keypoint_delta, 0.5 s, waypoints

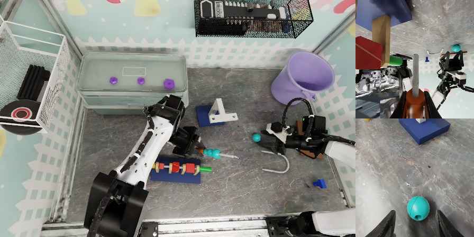R 419 709 226, -69 66 29, 41 2 91, 54. L 122 603 142, 76 58 -28, 40 -8 91, 18. Camera 750, 6 91 40, 100 -7 0

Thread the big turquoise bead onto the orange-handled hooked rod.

R487512506507511500518511505 L500500500493501484507498516
